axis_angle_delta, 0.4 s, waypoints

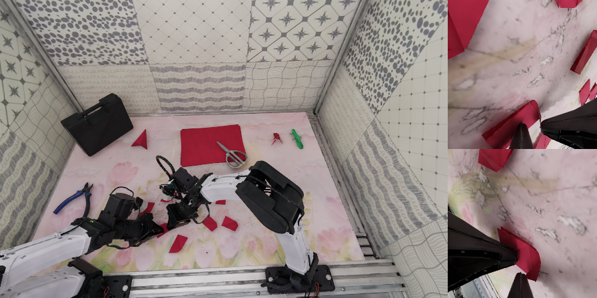R 171 101 23, -31 62 -72, 40 -60 -70, 0. L 162 135 14, 20 -61 -77, 25 -73 64, 0. Camera -106 -68 794, 62 -3 -79, -5 -100 0

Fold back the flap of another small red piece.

right position: -0.3 -0.1 -1.5; rotation: -0.70 -0.71 0.02 4.2
left position: -1.6 1.6 -2.0; rotation: 0.67 0.73 0.13 6.5
